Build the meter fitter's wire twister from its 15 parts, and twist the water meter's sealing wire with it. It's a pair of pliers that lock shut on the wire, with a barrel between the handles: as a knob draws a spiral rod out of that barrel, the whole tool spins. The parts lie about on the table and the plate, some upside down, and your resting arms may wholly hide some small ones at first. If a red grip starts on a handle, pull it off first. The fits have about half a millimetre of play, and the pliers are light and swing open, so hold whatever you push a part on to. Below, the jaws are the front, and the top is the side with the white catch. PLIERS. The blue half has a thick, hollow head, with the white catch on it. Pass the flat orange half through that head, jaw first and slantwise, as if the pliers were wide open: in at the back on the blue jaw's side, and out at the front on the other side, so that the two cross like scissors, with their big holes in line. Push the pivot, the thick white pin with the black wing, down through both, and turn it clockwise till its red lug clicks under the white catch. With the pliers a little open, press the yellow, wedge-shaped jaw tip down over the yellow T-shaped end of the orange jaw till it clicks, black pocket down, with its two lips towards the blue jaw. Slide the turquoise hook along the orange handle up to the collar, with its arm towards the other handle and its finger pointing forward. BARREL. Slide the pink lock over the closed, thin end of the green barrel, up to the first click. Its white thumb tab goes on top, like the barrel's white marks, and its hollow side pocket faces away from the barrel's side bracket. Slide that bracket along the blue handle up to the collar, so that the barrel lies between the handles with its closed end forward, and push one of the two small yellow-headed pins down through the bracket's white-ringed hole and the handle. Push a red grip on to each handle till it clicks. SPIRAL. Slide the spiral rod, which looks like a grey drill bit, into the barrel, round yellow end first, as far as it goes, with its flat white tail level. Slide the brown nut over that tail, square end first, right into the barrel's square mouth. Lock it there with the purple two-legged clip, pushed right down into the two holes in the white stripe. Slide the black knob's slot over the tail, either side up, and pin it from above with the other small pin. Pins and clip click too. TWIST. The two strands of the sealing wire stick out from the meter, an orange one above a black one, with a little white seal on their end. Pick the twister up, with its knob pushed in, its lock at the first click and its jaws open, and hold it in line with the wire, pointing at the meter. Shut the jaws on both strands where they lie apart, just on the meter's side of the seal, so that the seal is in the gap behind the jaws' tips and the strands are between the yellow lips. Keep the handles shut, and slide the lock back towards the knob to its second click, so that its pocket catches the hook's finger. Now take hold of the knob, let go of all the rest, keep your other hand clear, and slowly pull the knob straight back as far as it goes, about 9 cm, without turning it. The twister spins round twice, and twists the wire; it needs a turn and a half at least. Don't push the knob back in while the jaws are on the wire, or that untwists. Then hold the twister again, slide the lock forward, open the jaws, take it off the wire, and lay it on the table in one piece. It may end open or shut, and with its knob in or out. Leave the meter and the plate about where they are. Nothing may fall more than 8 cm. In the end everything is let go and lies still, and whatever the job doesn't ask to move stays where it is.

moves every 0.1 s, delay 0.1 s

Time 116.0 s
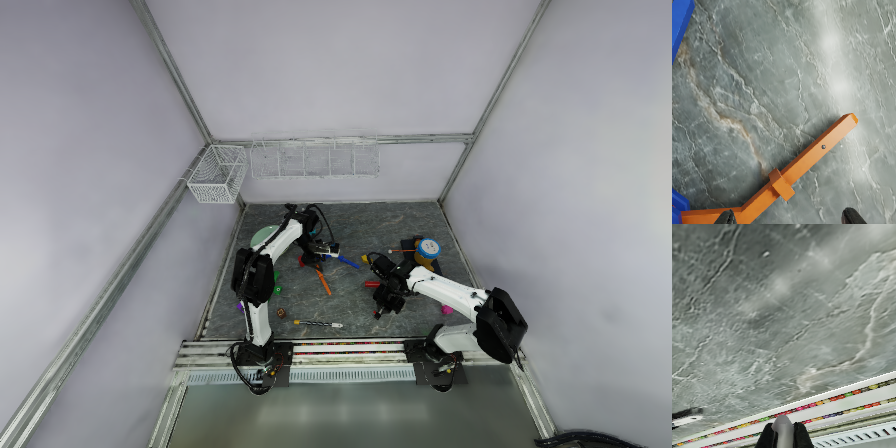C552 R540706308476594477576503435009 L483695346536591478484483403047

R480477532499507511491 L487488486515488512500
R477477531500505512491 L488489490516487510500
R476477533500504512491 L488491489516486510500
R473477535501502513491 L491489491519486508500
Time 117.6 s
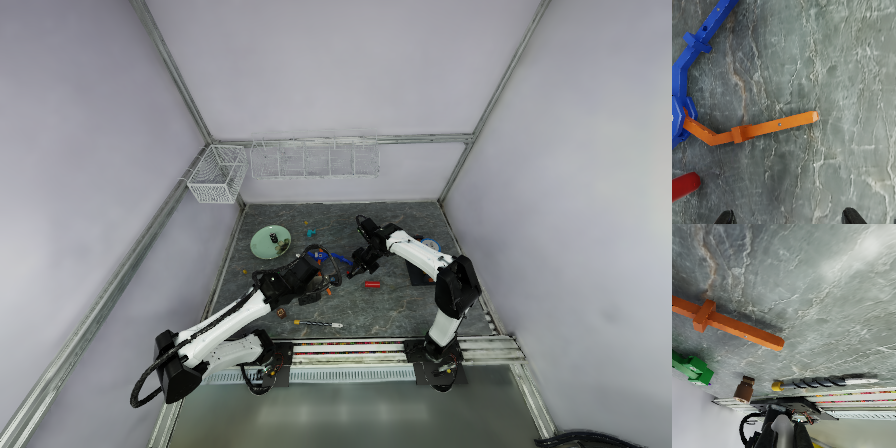C552 R516694338450584480567522429009 L483685321533585541527533410047

R495490508504499505491 L529469517521481472500
R495490507503499504491 L531467517519481469500
R497493506503499503491 L532466517518480467500
R499496504 L534466516515481466500
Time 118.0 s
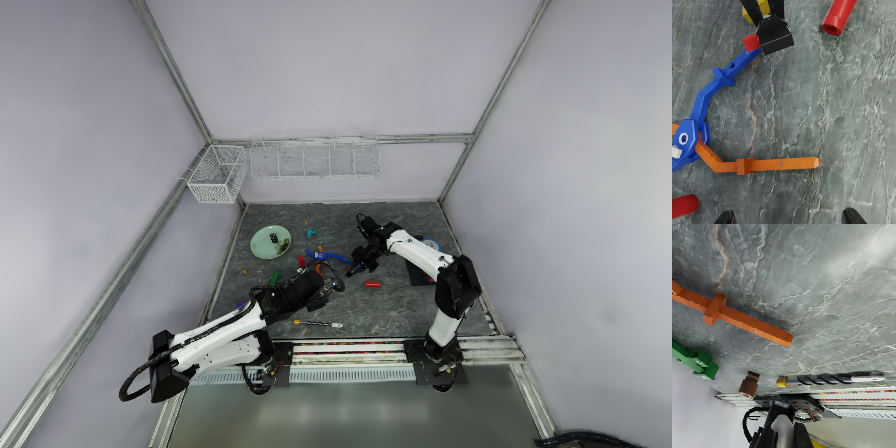C552 R514692340447583481567527430009 L491684320543572554543536417047

R500500501 L535466514513482465500
L526467515511485471500
L523472518510487476500
L520478520509489481500
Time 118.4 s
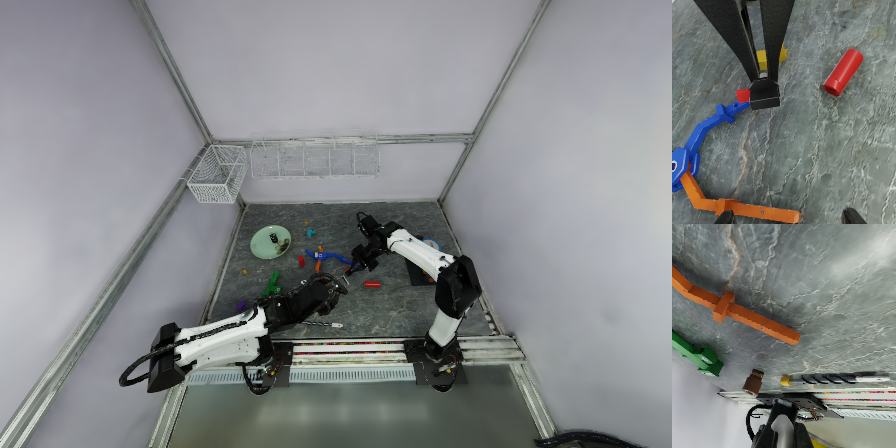C552 R514692340447583482567528431009 L498682320551560562557530424047

L520483518508491484500
L517483516507493486500
L514482515507494487500
L510482515507494489500
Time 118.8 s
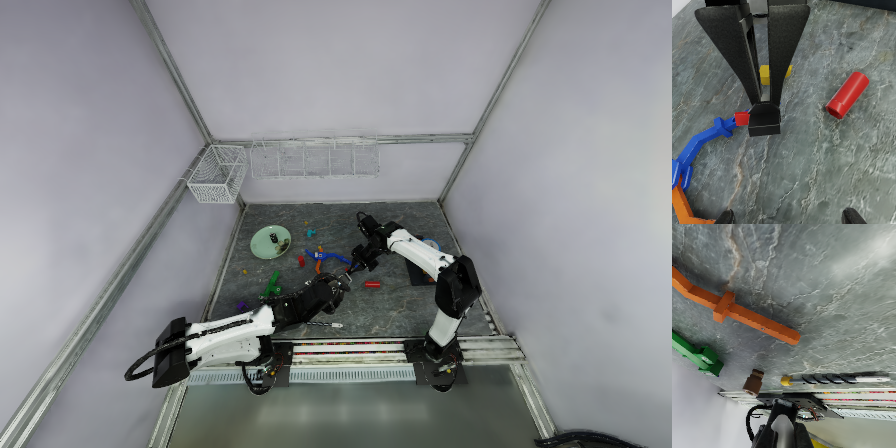C552 R514692340447583482567528431009 L502684323553557564561527425047

L508486516507494491500
L507488516506494493500
L507489516506495493500
L506487516506495493500
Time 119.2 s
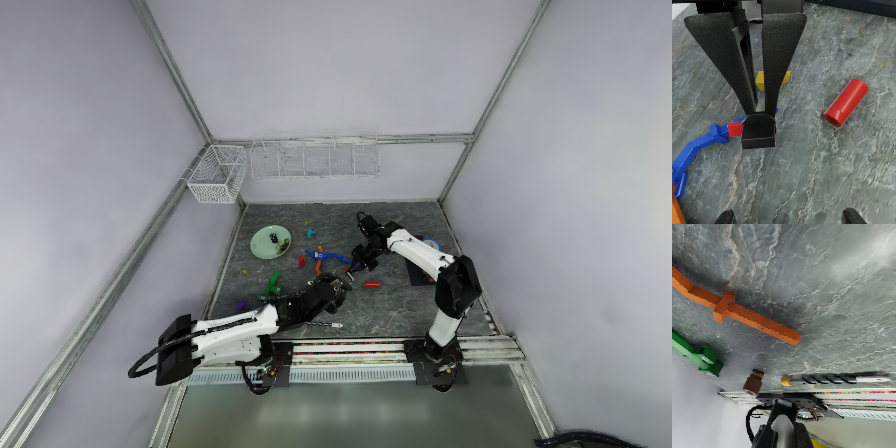C552 R514692340447583482567528431009 L504685324552557564561527426047

L505484514507495493500
L505483512507496493500
L505482511507496493500
L505482511507496493500
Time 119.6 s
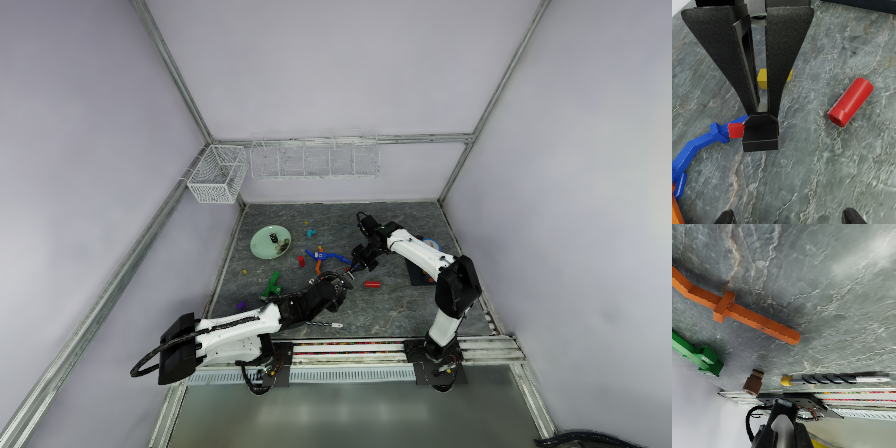C552 R514692340447583482567528431009 L504686324552557564562527426047

L504482511507496493500
L504484510506496493500
L502486508505496494500
L502490506504497496500
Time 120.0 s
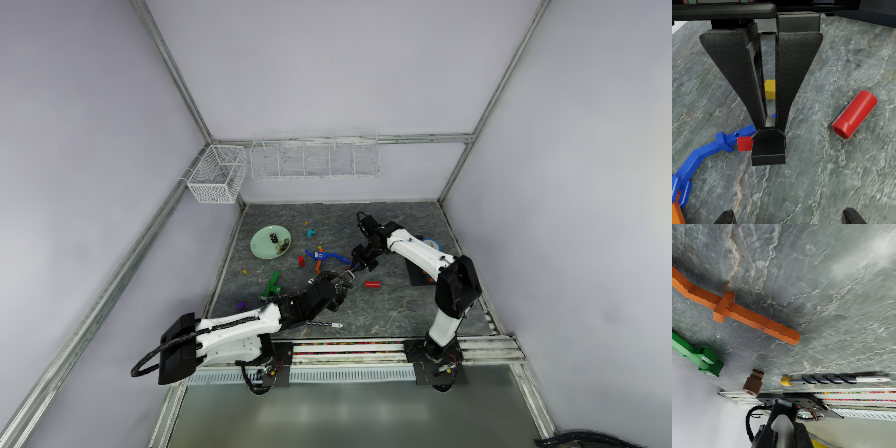C552 R514692340447583482567528431009 L505683326553552567564527428047

L501494504502498498500
L500497502
L500500500
hold
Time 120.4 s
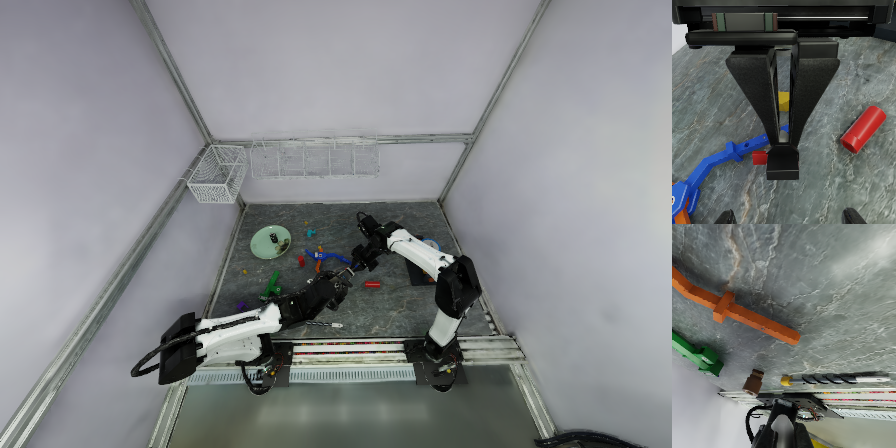C552 R514692340447583482567528431009 L505682327552549569566528430047

hold
L503501502500501499500
L505502505
L508505509501501498500
L509508509
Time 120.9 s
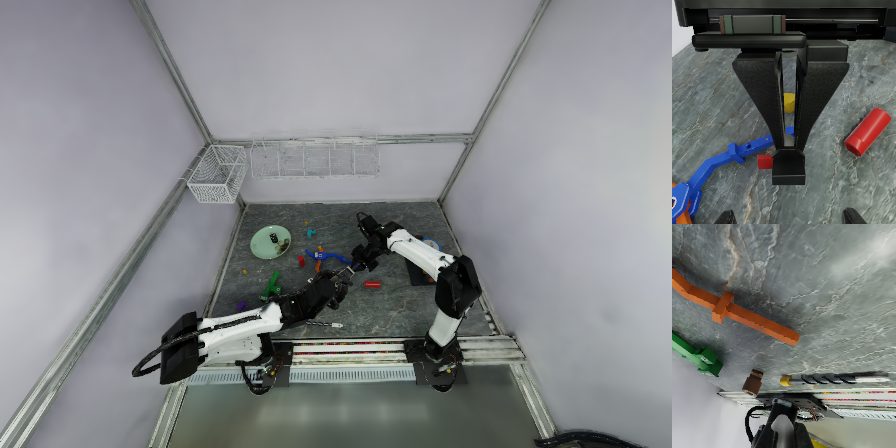C552 R514692340447583482567528431009 L506683330551549571567528432047

L509507507
L509505506
L509503504500503499500
L509504504
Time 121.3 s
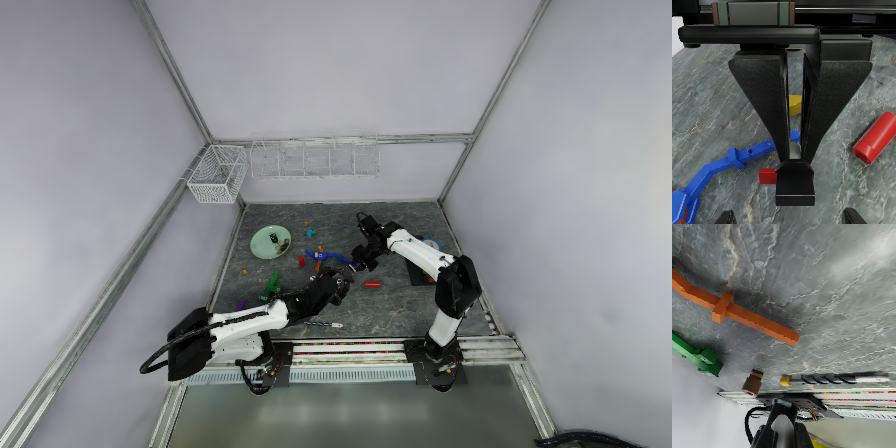C552 R514692340447583482567528431009 L507685332551549571568528432047

L508503503
L507502503
L507502503500502499500
L507501502
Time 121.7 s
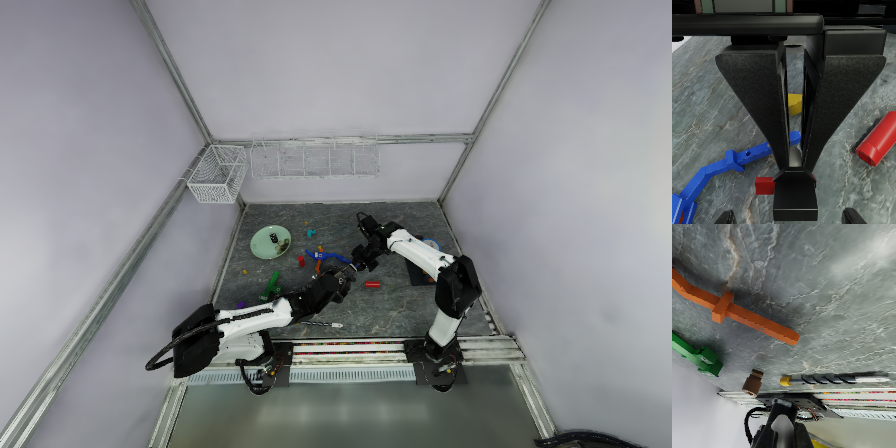C552 R514692340447583482567528431009 L508687334551549571567529432047

L506500500
L504497499
L504496499
L504496499
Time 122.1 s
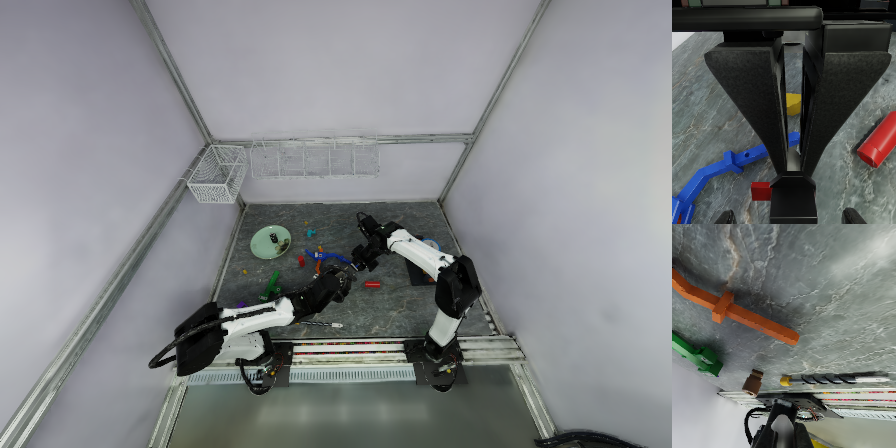C552 R514692340447583482567528431009 L508688334551550571567529432047

L504496499
L504497499
L503497499
L502497500
L502497500
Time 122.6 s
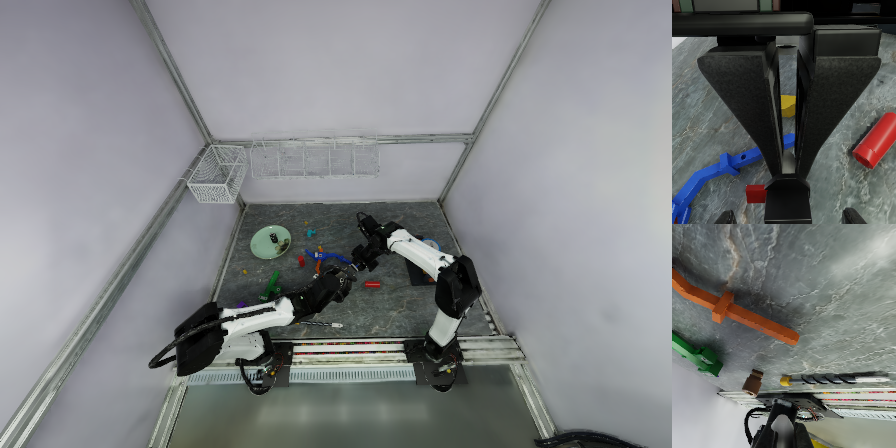C552 R514692340447583482567528431009 L509688334552549570566528430047

L501497500
L501497501
L501497501
L501497501
L501497501
L500498501
L500499500
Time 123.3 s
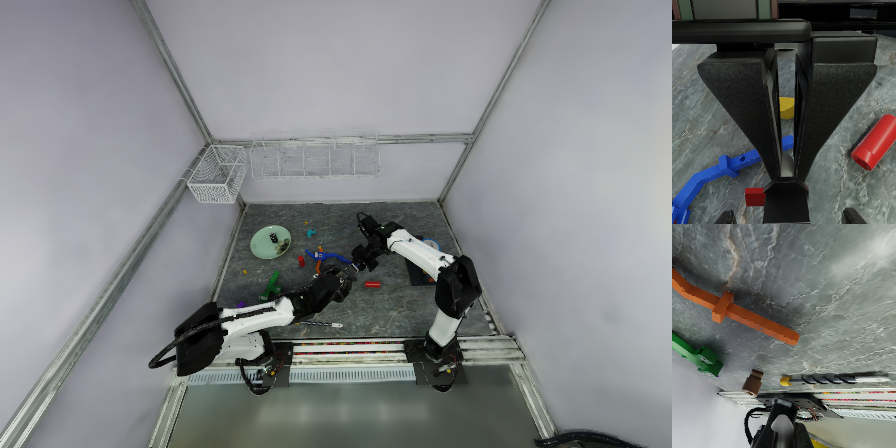C552 R514692340447583482567528431009 L509687334552549570566528430047

hold
hold
L500499500500500500460
L500499500500500500460
L500499500500500500474
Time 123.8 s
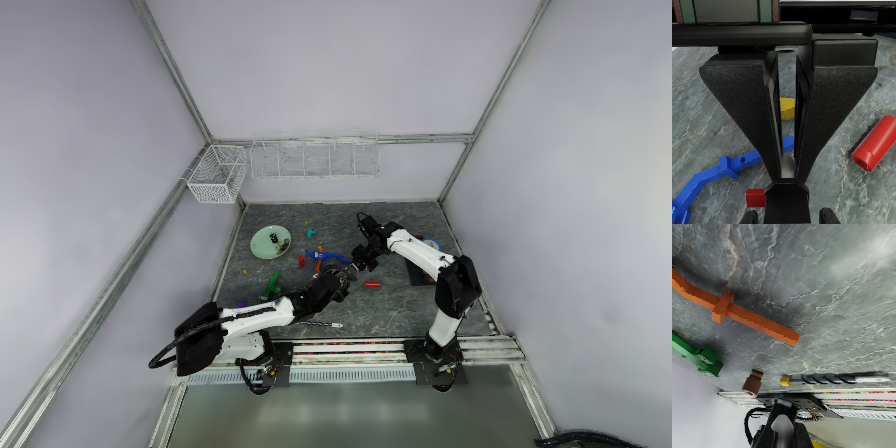C552 R514692340447583482567528431009 L509687334552549570566528430019

L500499500500500500482
L500499500500500500482
L500500500500500500482
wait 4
R500499500500500500514
R500500500500500500508
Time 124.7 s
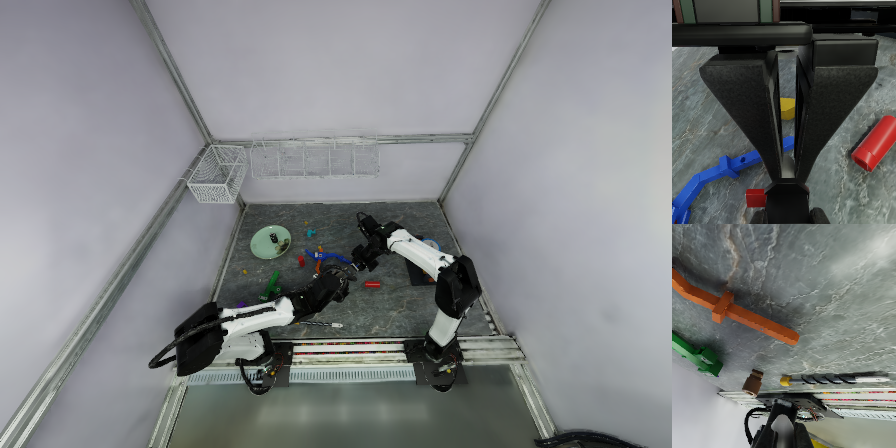C552 R514692340447583482567527431010 L509687334552549570566528430019

R500500500500500500506
hold
hold
hold
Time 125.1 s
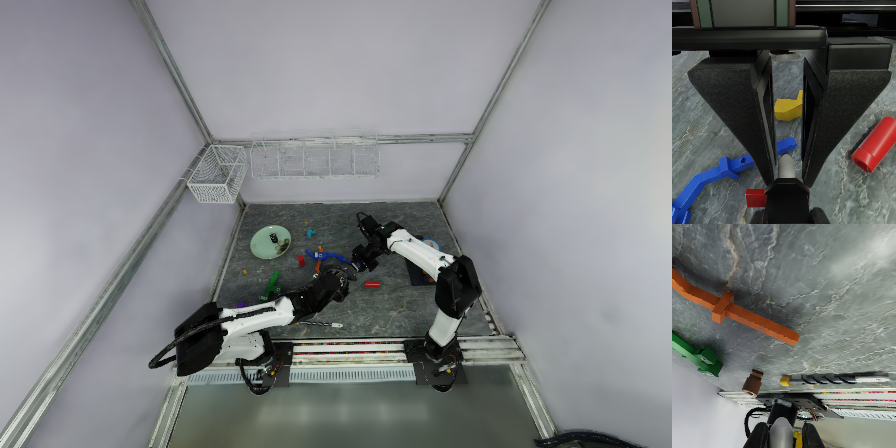C552 R514692340447583482567527431017 L509687334553549570566528430019

hold
R502498500
R504496499499500500500
R510486501500499500500
R516476504
R515474511506495502500 L496502499495498500490
R511477515511492504500 L492505498491496499490
R503491515516487505500 L485505497484492498490
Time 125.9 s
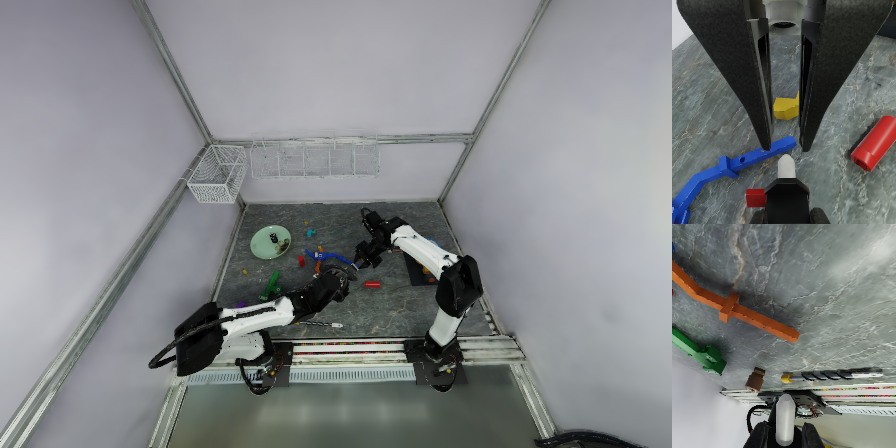C552 R518687343447583483567530432017 L509687334552551569566527430019

R497501517520484506500 L481505496479488497490
R493507520523483507500 L478505496476486497490
R492513521525483507500 L476508495475484498490
R492514522526483506524 L473513494474483500490
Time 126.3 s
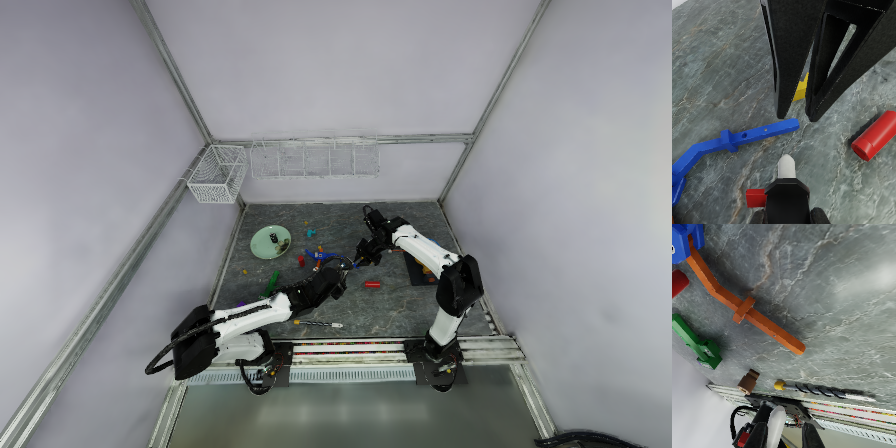C552 R517691347444582488574543449017 L504686335546560565576511436019

R492511524527483506524 L472515493474483501490
R491508526529483506513 L472514493475482501490
R490508525529483506500 L473515494475481502490
R491508524529483506500 L474516494475480502490
